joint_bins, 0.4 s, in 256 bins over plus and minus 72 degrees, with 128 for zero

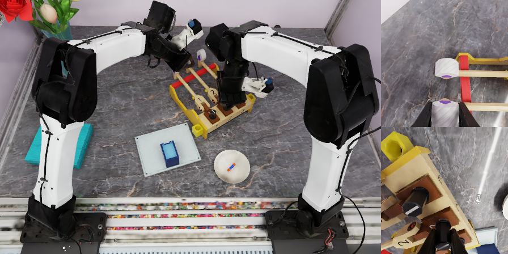R joints 29 112 90 -67 0 115, 325 -119 89, 0 1 -100, -100 -6 0, 16. L joints -27 130 105 -26 19 24, 495 -7 95, 37 -56 -74, -84 -54 0, 30. Camera -120 2 709, 51 -2 -86, -1 -100 1

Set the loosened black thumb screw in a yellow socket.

128 128 128 128 128 127 25 128 128 128 128 128 128 63
